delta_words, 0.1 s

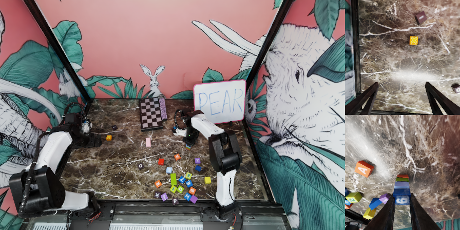R 104 831 454, 2 100 -1, 46 0 89, 29. L -436 767 411, -3 96 28, 99 0 10, 93. Camera 895, 0 78 62, 100 0 0

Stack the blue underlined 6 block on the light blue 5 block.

R down 3 away 2 tipleft 1 open 15 L right 0 tipaway 0
